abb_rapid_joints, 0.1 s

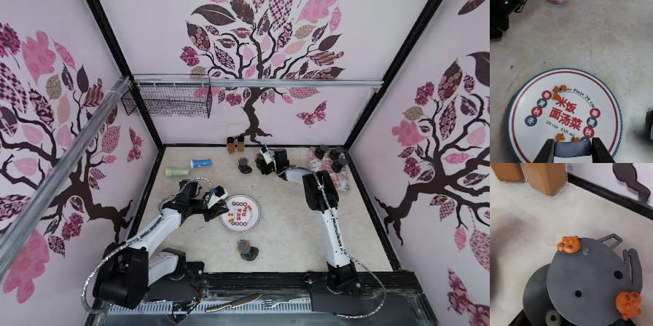R joints 22 146 102 7 -16 -10, 580 -23 15, 61 54 -58, 65 -76 -1, 62. L joints -11 63 29 -17 47 38, 233 143 134, 31 -79 -53, -92 -40 6, 29. Camera -145 37 903, 63 4 -78, 7 -100 1
T_ROB_R: MoveAbsJ [21.7,145.7,101.5,7.1,-15.7,-10.4], vmax, fine, tool0;
T_ROB_R: g_MoveTo 61.9;
T_ROB_L: MoveAbsJ [-10.9,63.4,29.3,-17.2,47.5,37.7], vmax, fine, tool0;
T_ROB_L: g_MoveTo 29.4;

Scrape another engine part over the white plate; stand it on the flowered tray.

T_ROB_R: MoveAbsJ [21.7,145.7,101.5,7.1,-15.8,-10.4], vmax, fine, tool0;
T_ROB_R: g_MoveTo 20.8;
T_ROB_L: g_MoveTo 0.0;
